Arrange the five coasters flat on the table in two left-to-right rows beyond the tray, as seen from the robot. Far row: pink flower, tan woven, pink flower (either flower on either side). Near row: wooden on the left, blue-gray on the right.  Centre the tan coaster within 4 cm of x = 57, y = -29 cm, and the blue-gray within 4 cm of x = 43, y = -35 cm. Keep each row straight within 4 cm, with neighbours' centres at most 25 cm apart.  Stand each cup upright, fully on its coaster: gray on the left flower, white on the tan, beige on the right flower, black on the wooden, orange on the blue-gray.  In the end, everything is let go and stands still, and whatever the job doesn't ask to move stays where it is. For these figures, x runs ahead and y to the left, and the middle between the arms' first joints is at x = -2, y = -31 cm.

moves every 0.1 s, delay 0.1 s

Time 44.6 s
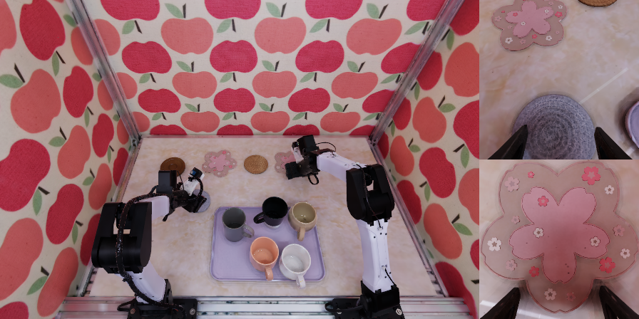C551 R563721414490590543598501522080 L463710378541571557582500442068

R504451486501500500494 L481501462505528495500
R503455490 L494499470503522495500
R503459487503500500491 L496499480503517495500
R504465484503500500491 L496497487502513495500
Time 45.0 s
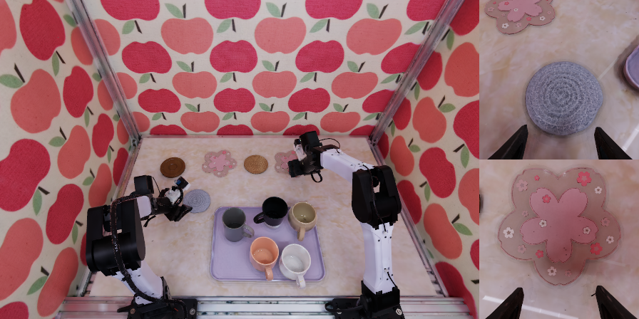C551 R564713411490590543598501522071 L452711370551569550569501428068

R505467481502500500491 L492498490502509495500
R504465484504500501491 L489498491501506495500
R503467490504500501491 L497498490500506495500
R502476491503500501491 L503496492500505494500
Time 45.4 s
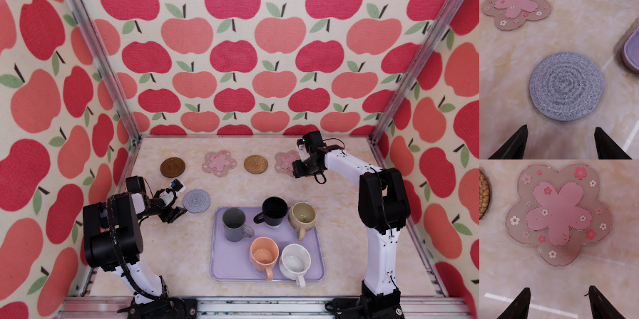C551 R565708405490590543598501522056 L447712369553569549566503425068

R502483493503500500491 L507495493500504494500
R502488490502500500491 L508495493500503494500
R502487492503500500491 L507495494500503494500
R501483495505500501491 L507495495500503494500
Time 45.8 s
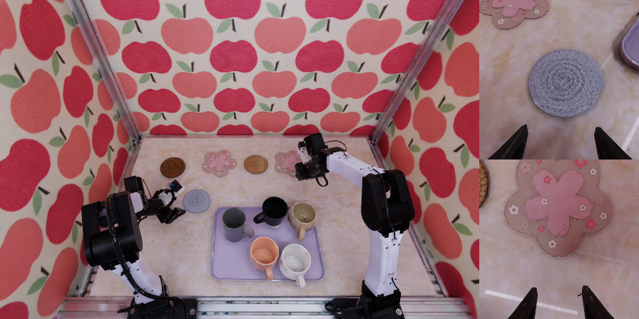C551 R566711402490591540598501522043 L447712368555569547564502423068

R501480497506500501492 L506496496500502495500
R500479500506500501495 L504497497500501496500
R499478503506500501500 L503498498
R499478504505500501500
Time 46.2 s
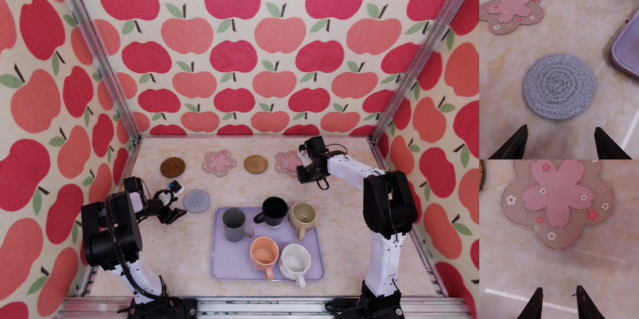C551 R567711400490591541598501522035 L448711367559566547563499422068

R499478503505500501500
R499479502505500501500
R499479502505500501500
R499481502504500501500
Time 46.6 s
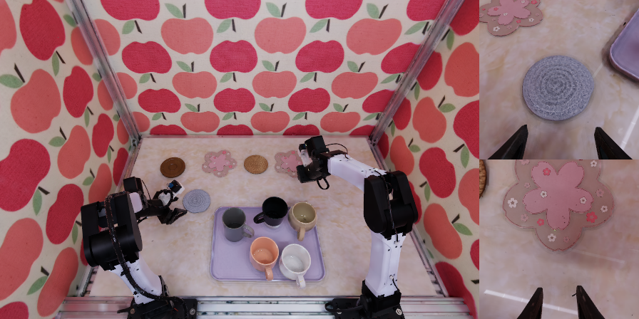C551 R567709401490590542598501522035 L449711367559566547563499422068

R500488502
R500496500
hold
hold
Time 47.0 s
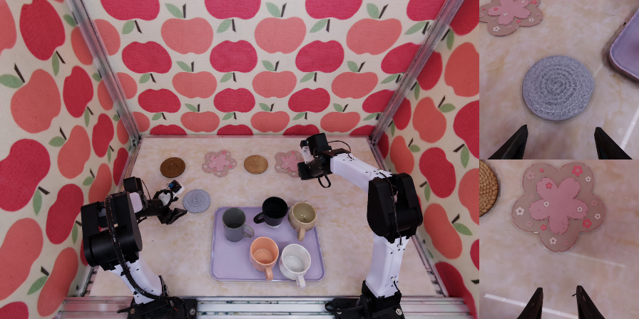C551 R567706401489589545598501522035 L449711367559566547563499422068

L499510504501500501500
L498521508502501502500
L499528507
L500529504
L501525501501501502500
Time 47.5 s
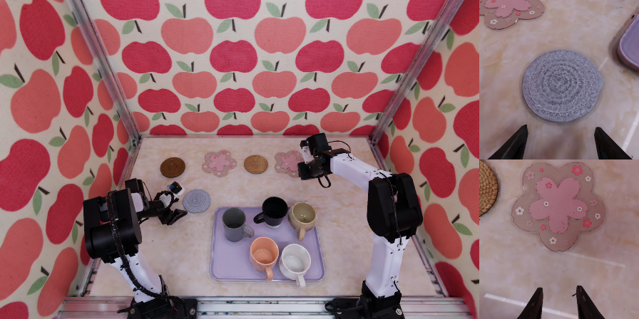C551 R567706401489589545598501522035 L448717369559566546563498422068

L500523500500500501500
L500518500
L500515498
L500514494497500502500
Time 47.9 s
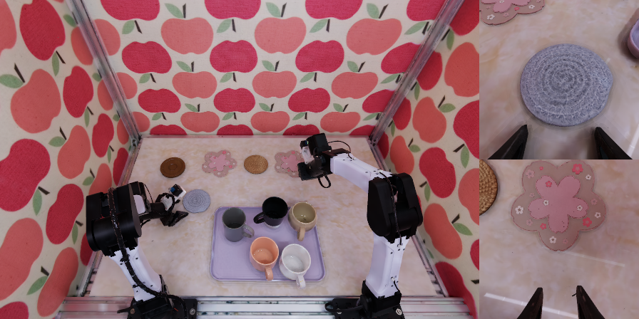C551 R567706401489589544598501522035 L448720370560564548562501422068

L500513493496499503500
L504513497496499503500
L508512501496498503500
L513512503495500504500
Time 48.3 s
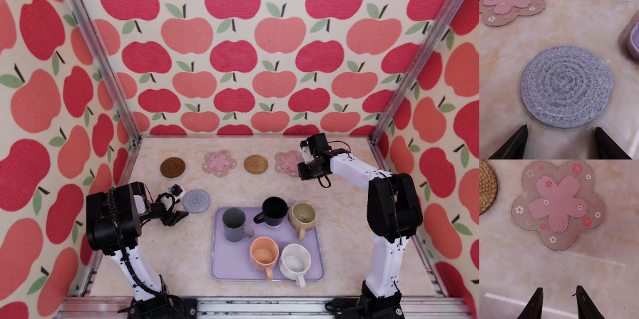C551 R567706401489589544598501522035 L449720371560563549562501422068

L517514504494502504500
L521516507494504505500
L524515511493506506500
L527516512493507507500
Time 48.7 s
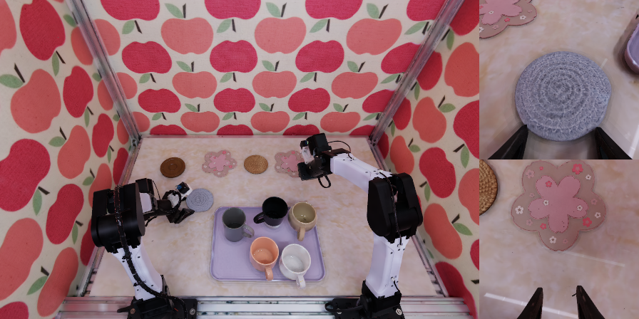C551 R567706401489589544598501522035 L456720374563564545557501418068

L528515512492507508500
L527517511493507508500
L527518510493507508500
L528520509493506508500
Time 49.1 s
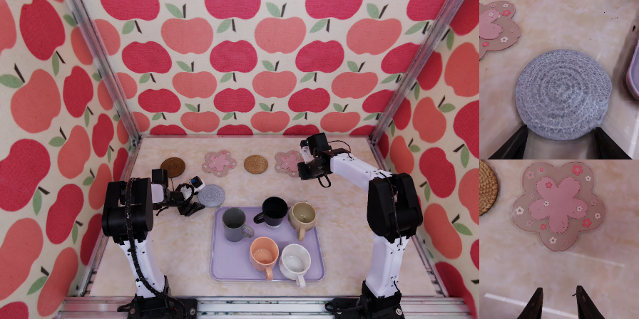C551 R567705401489589545598501522035 L467720380566566537548501412068

L528521507493506508500
L529523505494506508500
L529522504494506508500
L530523502494506508500
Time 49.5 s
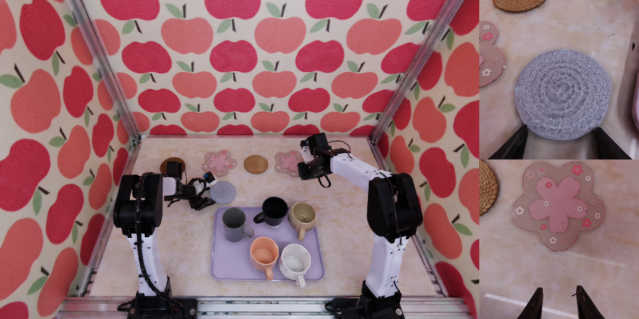C551 R567705401489589545598501522035 L477720384568566531541501409068

L530522502494505509500
L530524500494505509500
L530523500494504509500
L530521499495503508500
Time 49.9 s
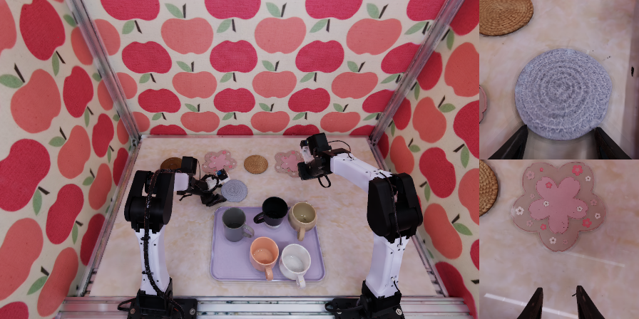C551 R567705401489589545598501522035 L490720388570567525532501405068

L530522499495503509500
L530521499495502508500
L530523500495502508500
L530521499496501508500
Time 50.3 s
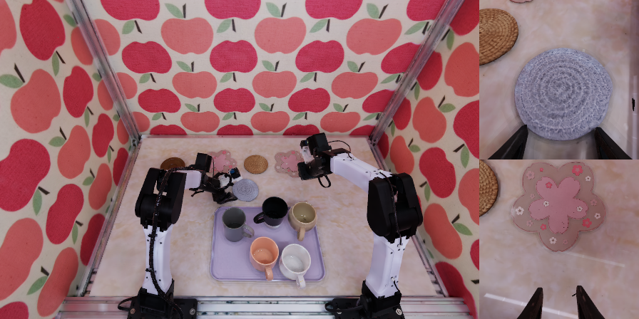C551 R567705401489589545598501522035 L500720389570568521527501404068

L531519498496500508500
L531521497496500508500
L530521498496500507500
L519523499496498507500
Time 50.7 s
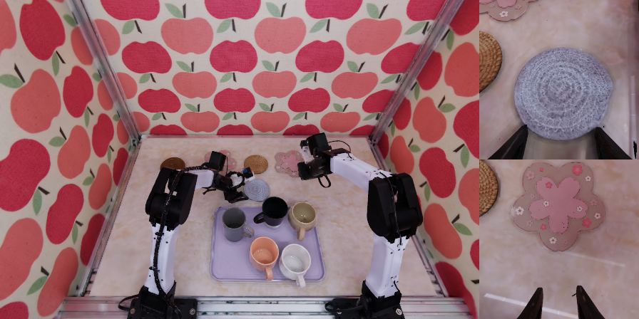C551 R567705401489589545598501522035 L513720390571568517523501403068

L515524499496498507500
L513526498497498507500
L514525497496498507500
L513524496496498508500
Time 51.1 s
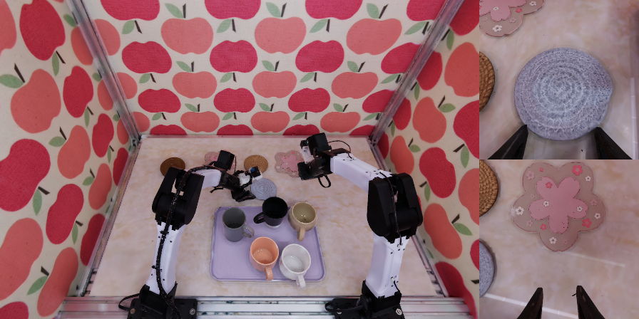C551 R567705401489589545598501522035 L518720391571568517522501402068

L507524495496498508500
L505523495497498508500
L504522495497498507500
L506522495497499507500
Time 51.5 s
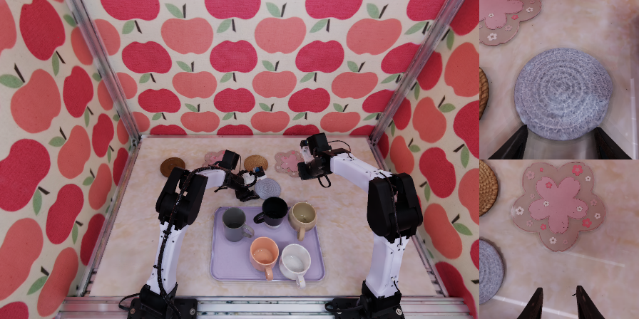C551 R567705401489589545598501522035 L521720391571568517522501402068

L508522495497499507500
L508521495497499507500
L505521495497499507500
L502521495497499507500
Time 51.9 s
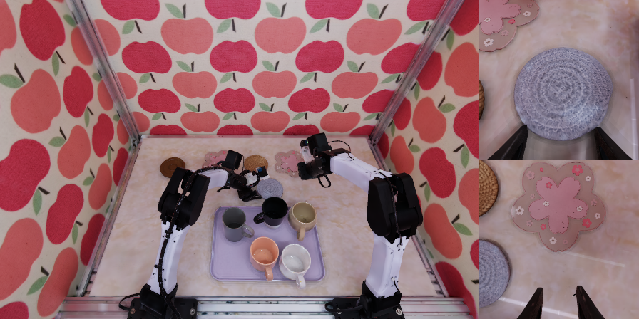C551 R567705401489589545598501522035 L524720391571569516521501402068

L499521496497498507500
L499520496497498507500
L500500500500500500500
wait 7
L495484497499500501500
L490468495498500501500
L483460499498496502500
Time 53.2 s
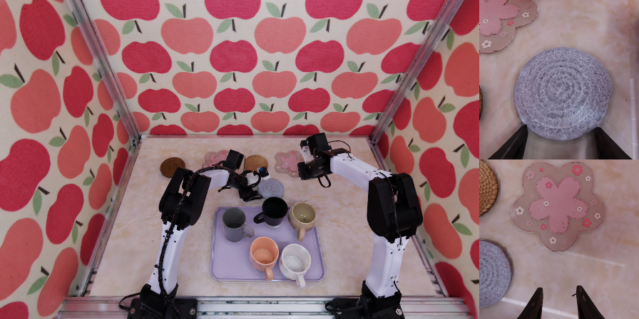C551 R567705401489589545598501522035 L524720390571569515521500402068

L479452506501492501500
L470452518504486501500
L461457525506480502500
L465468520505482502500
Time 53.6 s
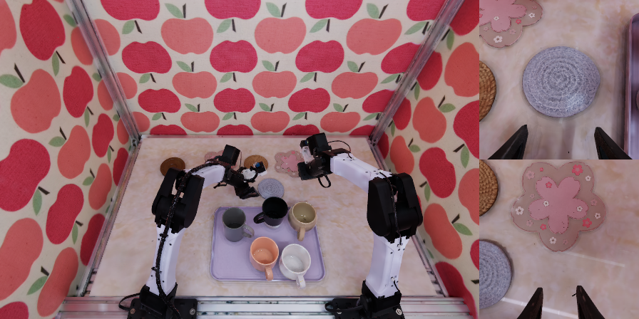C551 R567706401489589545598501522035 L517711391567572519529497404068

L463476518503480503500
L462478520503479503500
L468478519504482503500
L463474523506480503500
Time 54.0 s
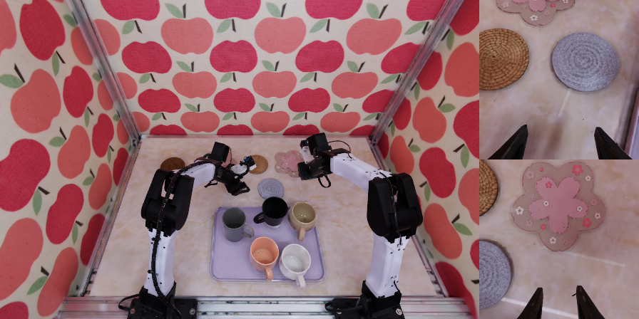C551 R567706401489589545598501522035 L506710393560576527546495411068

L460473524506478503500
L467474520506482502500
L463473522506480502500
L460474523505479503500
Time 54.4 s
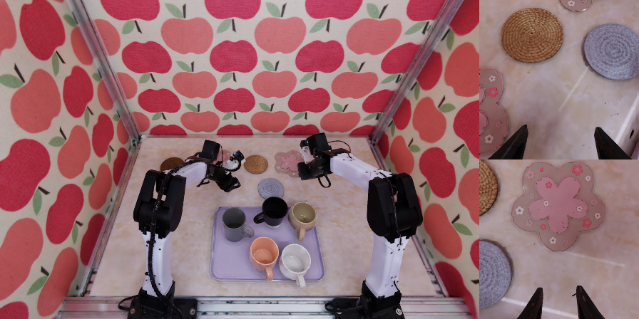C551 R567706401489589544598501522035 L497708397552578535561496421068

L466475519505482503500
L462475520505480503500
L459474520504478503500
L465474518505482503500
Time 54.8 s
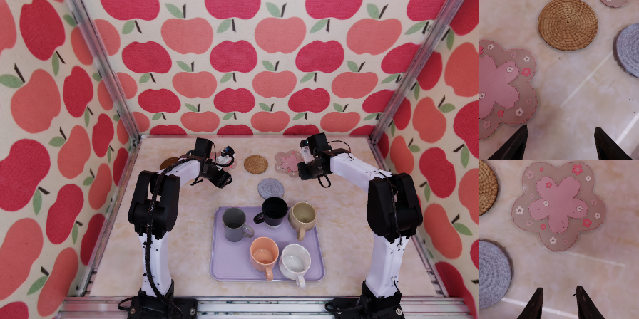C551 R567706401489589544598501522035 L488708401544580541572496431068

L460475519504480503500
L457474521504478503500
L464473520505481503500
L460471523506480503500
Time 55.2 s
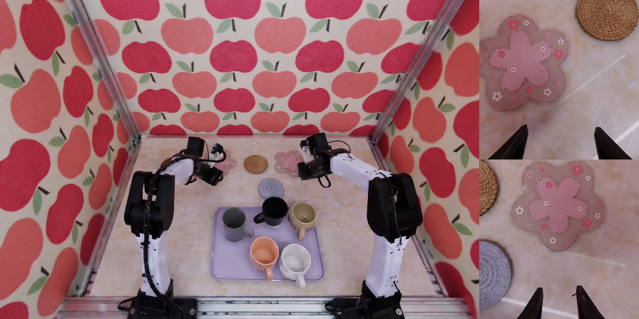C551 R567706401489589544598501522035 L477708403533583544584496445068

L458471524506478503500
L464472522506482503500
L459474523505479503500
L457478523504478503500
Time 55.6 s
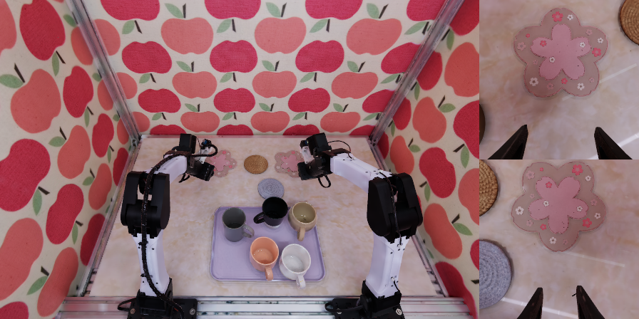C551 R567706401489589544598501522035 L467706407523584548592497460068

L464481520503481503500
L459487520502480503500
L456493519500478503500
L462495516500481503500
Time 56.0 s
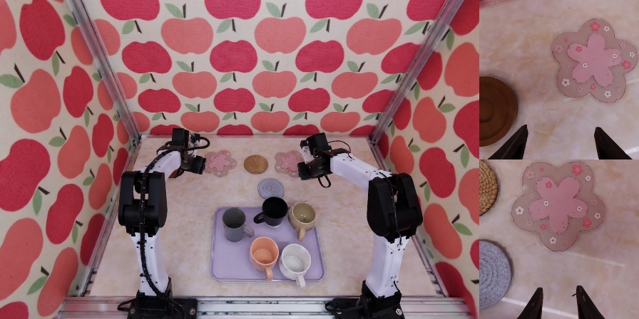C551 R567706401489589544598501522035 L457703411513585551597499477068

L458494517500479503500
L456493517500478503500
L462491517501481503500
L462493515501482503500
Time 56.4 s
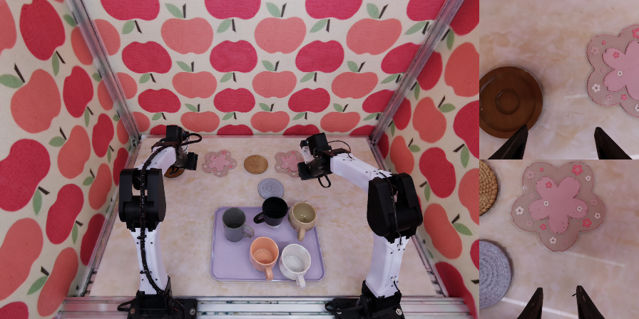C551 R567706401489589544598501522035 L446705416503587549600499497068

L465495513501483503500
L467495514501484502500
L469495513501485503500
L476492510502489503500
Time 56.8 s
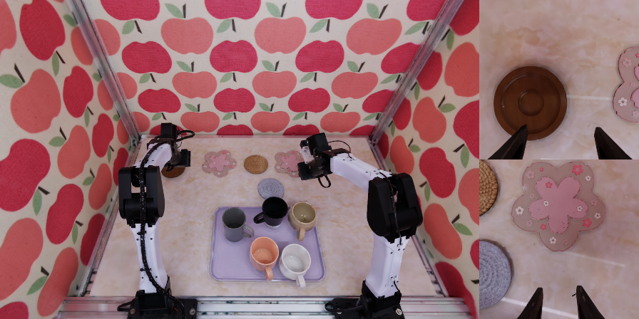C551 R567706401489589544598501522035 L438707418496588546599499510068

L479492510503491503500
L481492510503492503500
L480491512504492503500
L479492512504493503500
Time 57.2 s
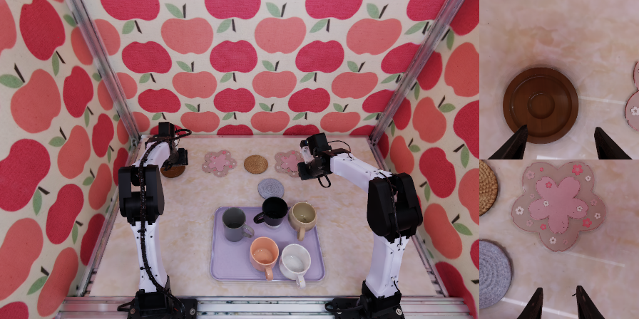C551 R567706401489589544598501522035 L436707419494589545599499515068

L480492511504493503500
L481492512504493503500
L482491511504494503500
L485490510504495503500
